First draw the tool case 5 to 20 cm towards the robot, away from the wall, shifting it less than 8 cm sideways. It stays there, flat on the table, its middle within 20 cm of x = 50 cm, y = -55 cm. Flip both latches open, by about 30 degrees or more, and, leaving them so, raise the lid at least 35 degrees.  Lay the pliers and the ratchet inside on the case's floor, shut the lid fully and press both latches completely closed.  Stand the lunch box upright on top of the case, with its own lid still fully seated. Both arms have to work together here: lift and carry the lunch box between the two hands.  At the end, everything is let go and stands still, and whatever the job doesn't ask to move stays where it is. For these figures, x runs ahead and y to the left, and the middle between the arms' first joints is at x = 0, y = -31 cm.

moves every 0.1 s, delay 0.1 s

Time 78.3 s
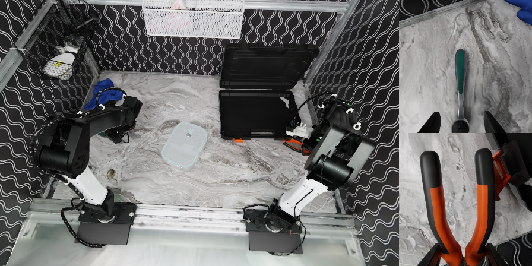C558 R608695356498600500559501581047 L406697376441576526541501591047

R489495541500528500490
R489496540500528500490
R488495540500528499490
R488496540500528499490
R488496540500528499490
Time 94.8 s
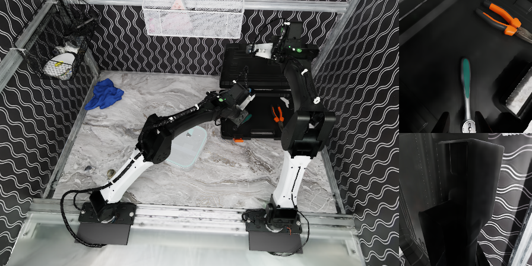C558 R572638441502549587500413549022 L547689397548576545569499427028

L487481488498500502500
L489475489
L491471490
L491470490
L491472490
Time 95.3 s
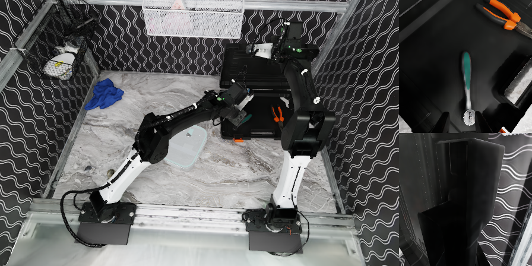C558 R572638441502549587500413549022 L544688395546578543569500427028

L491475490
L493477491
L494480492
L494482492
L494482493
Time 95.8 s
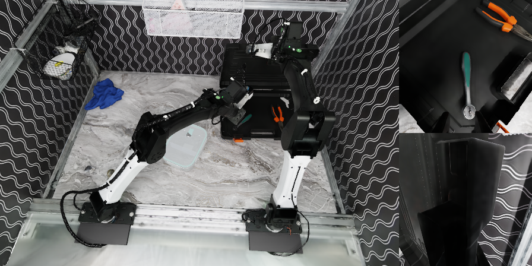C558 R572638441502549587500413549022 L543686394546577543569500427028

L494482493
L496483494
L498488496
L500498497
L500506498
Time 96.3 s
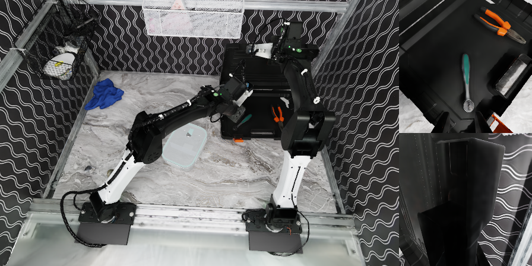C558 R572638441502549587500413549022 L542679392547576544569499427028

L499507500
L500507501
L500506501
L500506501
L500506501
L500505501
L500504502
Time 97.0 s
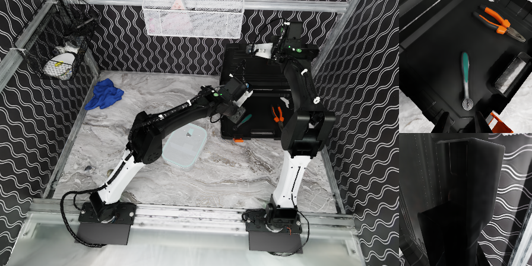C558 R572638441502549587500413549022 L542680392547577543569499427028

L500504502
L501504501
L501504501
L500504501
L500504501
L501504501
L501503501
L501502501
L501501502
hold
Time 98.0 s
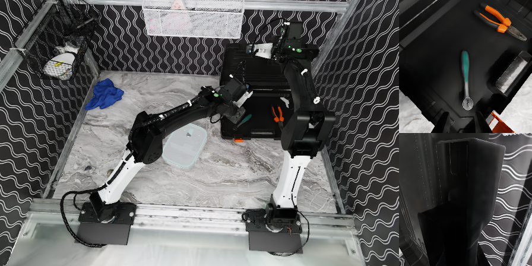C558 R572638441502549587500413549022 L542681392546578543569499427028

hold
L501497501
L501495501
L501495501
L487496497501500497500
L473497493500501494500
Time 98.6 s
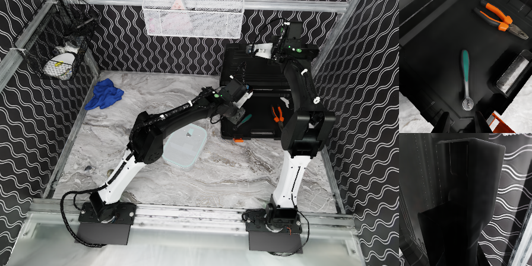C558 R572638441502549587500413549022 L542682392546578543569499427028

L460495488500501492500
L459475493503502487500
L466460498506502482494
L470460496507504482494
R500503486 L470468492505505483493
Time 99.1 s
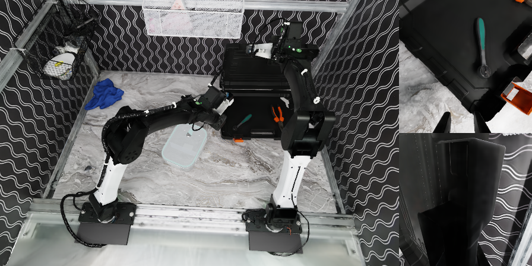C558 R572638441502549587500413549022 L522688388549577540570492429023

R501507471 L468477489504505485500
R502511457 L466480488503505486495
R503511447496500500500 L465480488504506486500
R503514449495500500500 L466478488504506486500
R503517450496500500500 L466479487504506485500
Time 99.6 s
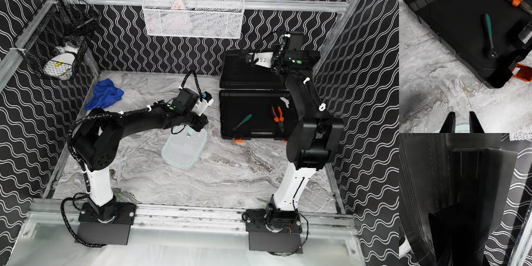C558 R571641430501548588499412548022 L504687385558572539569482429017

R504521450495501500500 L466480486504507486495
R504524450495501500500 L466482485504507486495
R505525452495501500500 L466483484504507487495
R505526453496501500500 L466484483504507487500
R505528455497501500500 L466484482504508487500
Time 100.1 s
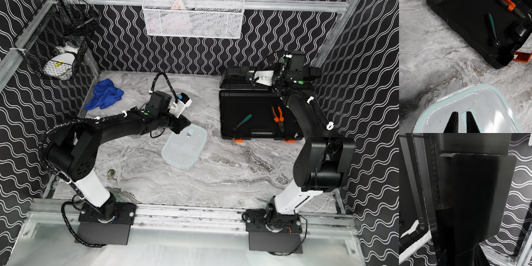C558 R571649415501551586499414551022 L489687382566565538566474430010

R505528457 L465485482504508487500
R506528459498501501500 L466486481504508487500
R506528462 L466487479504509488500
R506529464 L467488478503509488491
R505530465499501501500 L467489477503510488491
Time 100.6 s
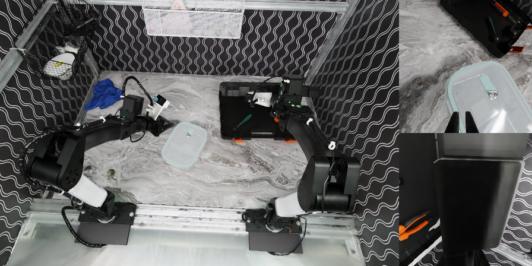C558 R570663398501554584499416554022 L469685380575555538562465430000

R505532468 L481491479503509491500
R505532471 L495493480502509493500
R506535473498501500500 L506493481501509495500
R506536474495501500500 L506493484501507496500
R506535477492501500500 L505494485501506497500
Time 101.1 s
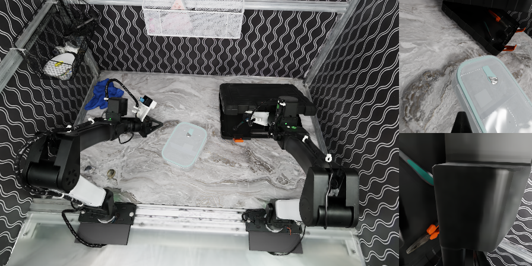C558 R570676389500557582499418557022 L462684378579549536557462427000

R506536478491501500500 L504495486500505498500
R507535480490501500500 L503496489500504498500
R507538481489502500500 L502498493
R507536483489502500500 L501501496
R507533484490502500500 L500501498
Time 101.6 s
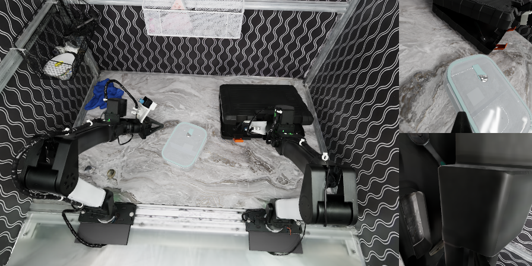C558 R570688384500565576498424565022 L464683375582547532552461424000

R507528486491502500500
R507526486492502500500
R507524485493502500500
R507522484494502500500
R507519481495502500505
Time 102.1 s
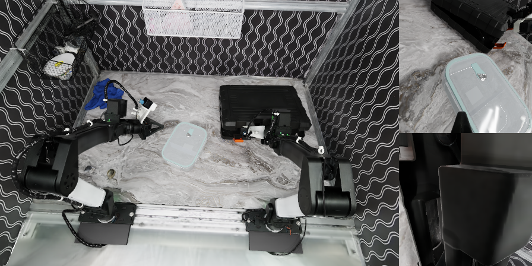C558 R570695382500569572498428569022 L464683374582547532552461424000

R507518479495502500505
R509516473495504500500
R511512470495507500500
R516507465495511500500
R520505462494514501500
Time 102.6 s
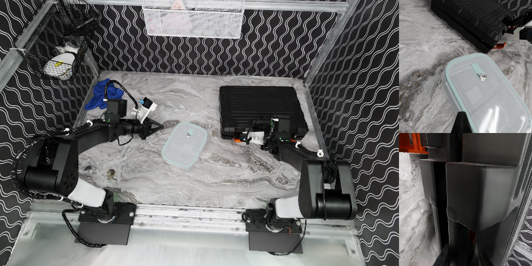C558 R570698377501570571499429570026 L464683374582547532552461424000

R530511459492517501491
R538525453487518502491
R544536449483519502489
R542538449483518503494
R527532458485512503500
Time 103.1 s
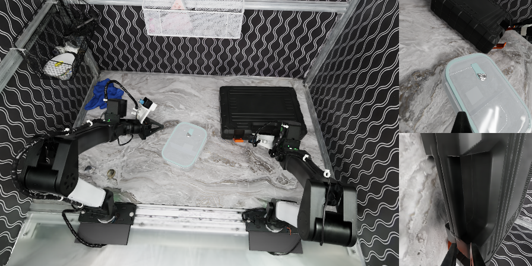C558 R583696369514569570513428568013 L464683374582547532552461424000

R523530464487510503500
R521530469487509503500
R523531470487509504500
R519531474487508504488
R513528478488506504488
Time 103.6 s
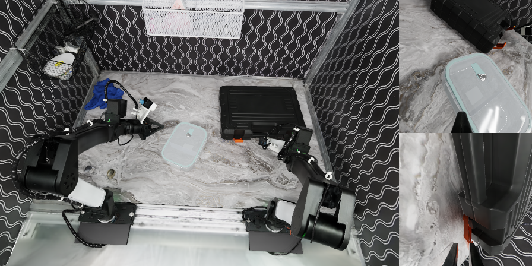C558 R593699364522573565521431569007 L464683374582547532552461424000

R510524481490505503500
R509519484492505503500
R508516485493504503500
R508515486493504503500
R508514486493504503500
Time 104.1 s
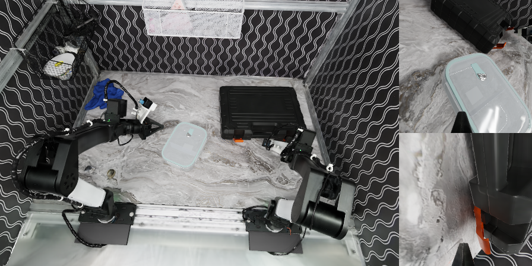C558 R597703363524575561525434571000 L464683374582547532552461424000

R508515486492504503500
R505514485493504503500
R502514484493503503500
R499514483493502503500
R499514482493502504500
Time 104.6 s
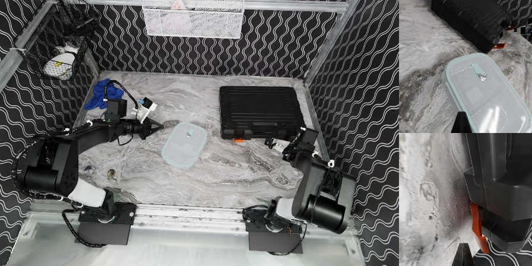C558 R600704364525575561527434571000 L463683374582547532552461424000

R499514482492502504500
R499515482492502504500
R497514483492502503500
R496512486494501503500
R497510488495501502500
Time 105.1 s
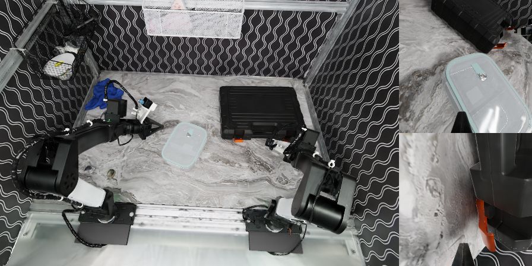C558 R600705362525578558529437572000 L463683374582547532552461424000

R498507491497501502500
R499504494
R499501498
hold
R500498502
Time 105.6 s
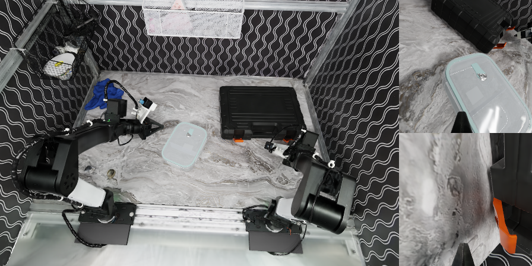C558 R599708359524580554530441575000 L463683374582547532552461424000

R500498502
R500498502
R500498502
R500499502
hold
hold
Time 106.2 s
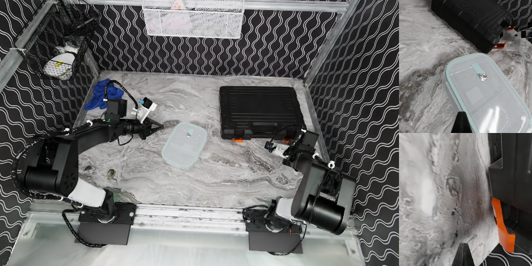C558 R599707359524580555531440574000 L463683374582547532552461424000

R500498511500498499500
R500497520500497499500
R500493527500497499500
R500487532502496499500
R500483531503497499500
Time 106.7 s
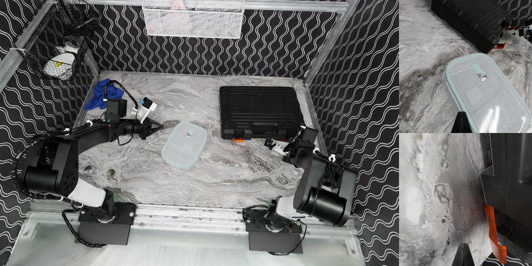C558 R599706365522580556529440575000 L463683374582547532552461424000

R500483528503497499500
R499482528505497499500
R499478532508496499500
R498475535510496499500
R498471539512495498500
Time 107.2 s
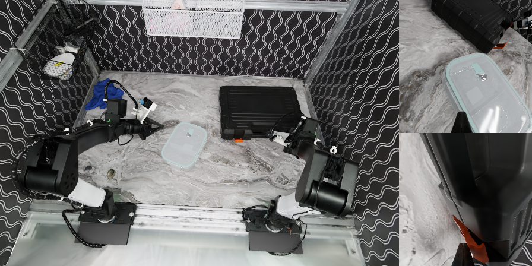C558 R600702372522578558527438574000 L463683374582547532552461424000

R498474533511496498500
R498477529511496498500
R497484513510500504500
R495490500508504509500
R494496488507506514500
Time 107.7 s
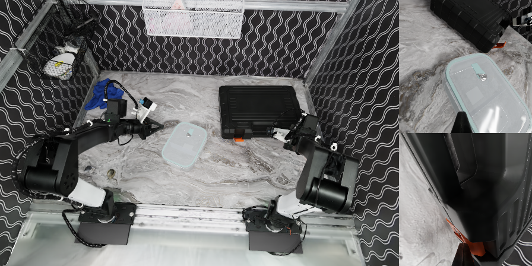C558 R600700375521577560528437572000 L463683374582547532552461424000

R493503476505508516500
R490509472501510518500
R482512474499510519500
R471508482498510519500
R464507485496511519500
